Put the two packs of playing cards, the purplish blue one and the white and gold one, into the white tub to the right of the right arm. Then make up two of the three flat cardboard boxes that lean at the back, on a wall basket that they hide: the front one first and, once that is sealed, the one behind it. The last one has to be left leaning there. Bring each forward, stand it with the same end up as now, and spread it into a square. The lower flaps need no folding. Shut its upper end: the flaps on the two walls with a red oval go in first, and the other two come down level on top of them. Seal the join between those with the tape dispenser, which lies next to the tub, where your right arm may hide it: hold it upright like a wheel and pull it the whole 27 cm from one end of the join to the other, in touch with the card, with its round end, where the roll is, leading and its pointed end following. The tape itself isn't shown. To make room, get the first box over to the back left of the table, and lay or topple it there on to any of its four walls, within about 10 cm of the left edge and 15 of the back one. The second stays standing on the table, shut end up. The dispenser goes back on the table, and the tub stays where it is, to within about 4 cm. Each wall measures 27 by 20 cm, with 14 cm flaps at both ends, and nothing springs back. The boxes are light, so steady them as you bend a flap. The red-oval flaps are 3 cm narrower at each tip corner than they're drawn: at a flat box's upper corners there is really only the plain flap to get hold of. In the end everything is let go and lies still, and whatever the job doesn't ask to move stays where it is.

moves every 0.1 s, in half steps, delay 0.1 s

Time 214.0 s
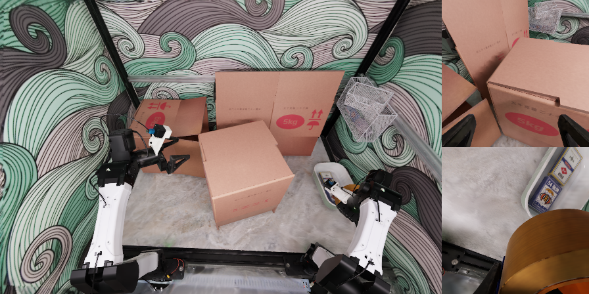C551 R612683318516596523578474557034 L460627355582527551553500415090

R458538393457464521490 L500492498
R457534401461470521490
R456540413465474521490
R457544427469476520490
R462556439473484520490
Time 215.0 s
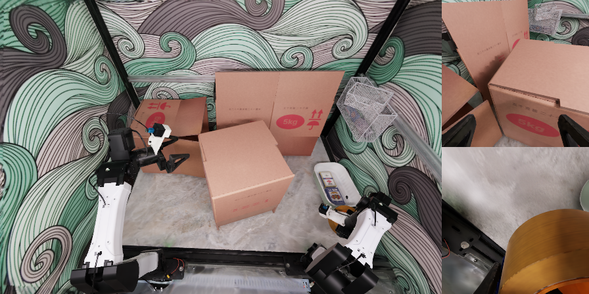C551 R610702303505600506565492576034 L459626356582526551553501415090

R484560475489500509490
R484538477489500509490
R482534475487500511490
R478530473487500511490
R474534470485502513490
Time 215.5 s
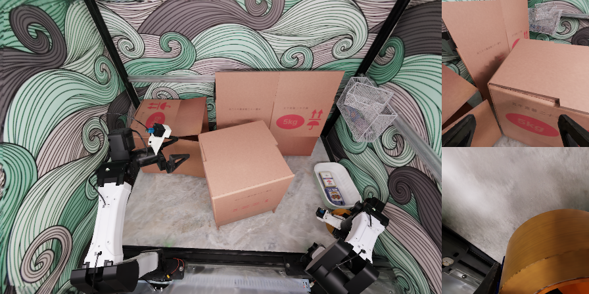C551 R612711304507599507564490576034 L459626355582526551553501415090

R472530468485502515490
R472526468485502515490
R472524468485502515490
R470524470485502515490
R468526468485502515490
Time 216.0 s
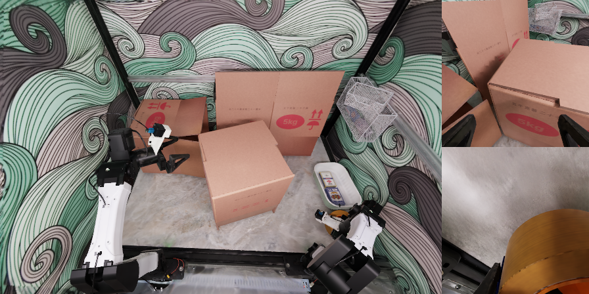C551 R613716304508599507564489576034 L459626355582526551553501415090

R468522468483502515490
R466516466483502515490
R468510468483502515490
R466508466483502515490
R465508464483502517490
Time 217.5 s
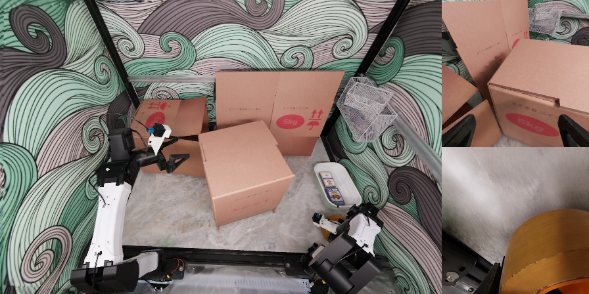C551 R609719300501600500565499576034 L459626355582526551553501415090

hold
R502506502
R502512502
R502518502
R504520504
R506520506
R508514505
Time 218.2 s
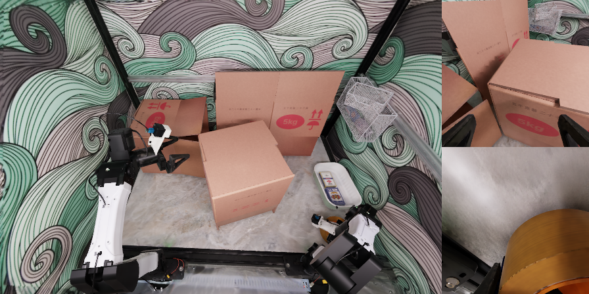C551 R608721300500600499565501576034 L459626355582526551553501415090

R506512506504500498523
R504512504502500498523
R504512504502500498521
R502508502
R498508498
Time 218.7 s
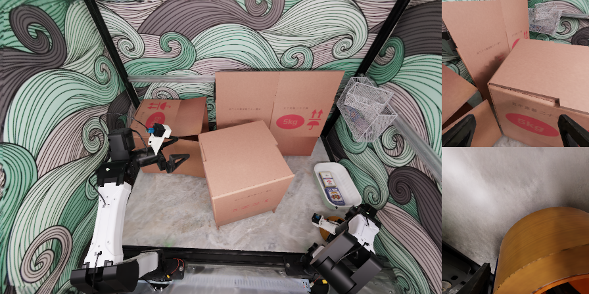C551 R610722301502600501565497576056 L459626355582526551553501415090

R496508496
R496504496
hold
hold
hold
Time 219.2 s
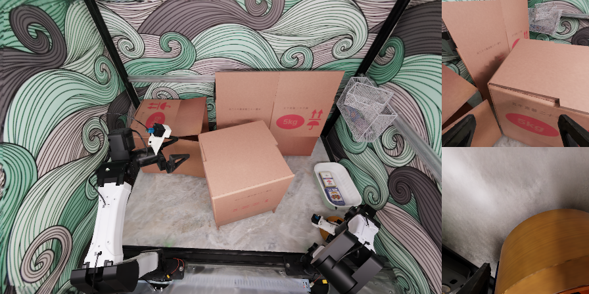C551 R609723300502600501565498576056 L459626355582526551553501415090

R498454500
R498408500
R500364500
R496348496
R481352487496500506535
R475358482493500509535
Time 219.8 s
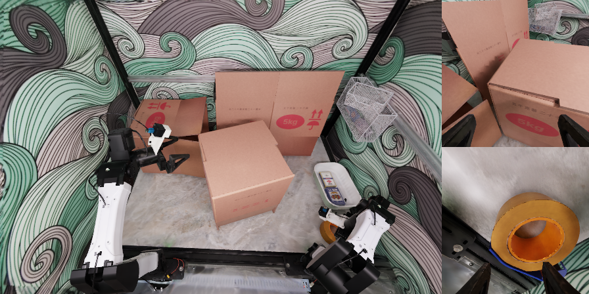C551 R612703303506600504565493576064 L459626355582526551553501415090

R471406480493500511518
R470454478491500513500
R472492480491500513500
R481498487495500508500
R490496495
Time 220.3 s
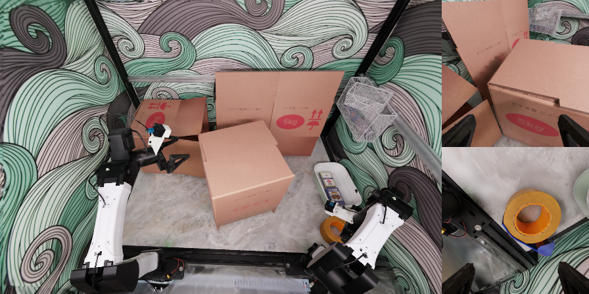C551 R610689301503600502565496576090 L459626355582526551553501415090

R492496497
R494496498
R498496500
R500496502
R502496502
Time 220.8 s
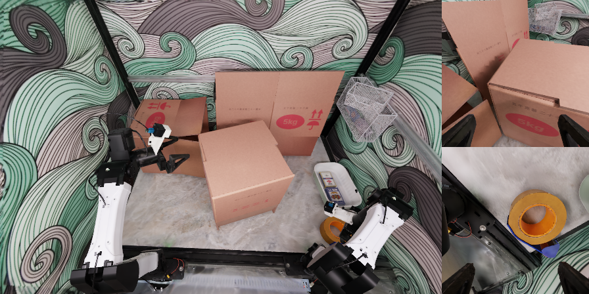C551 R609689300501600500565499576090 L459626355582526551553501415090

R502496502
R502496502
R500496504
hold
hold
hold
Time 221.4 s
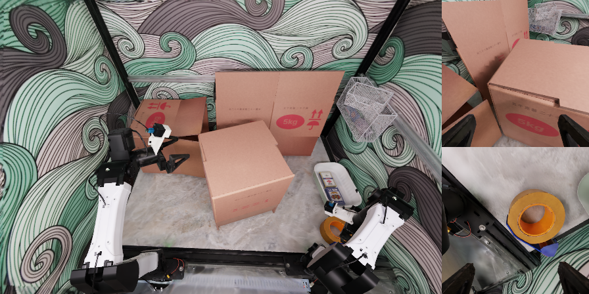C551 R609688300502600501565498576090 L459626355582526551553501415090

hold
hold
hold
hold
hold
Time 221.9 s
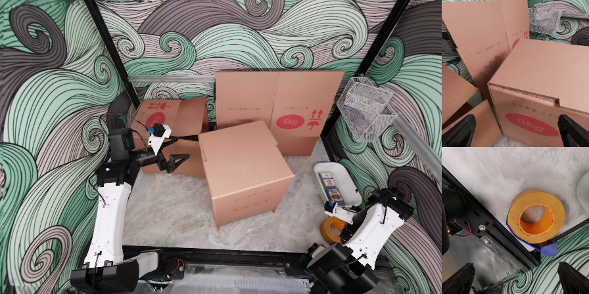C551 R609688300502600501565498576090 L459626355582526551553501415090

hold
hold
hold
hold
hold
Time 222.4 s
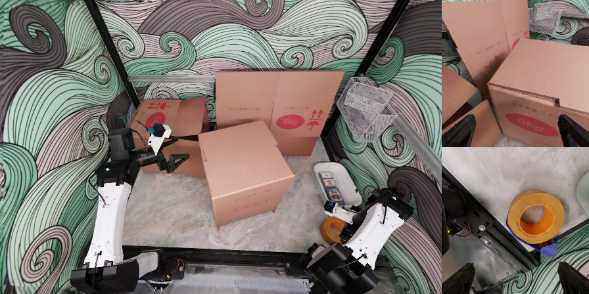C551 R609688300502600501565498576090 L459626355582526551553501415090

done
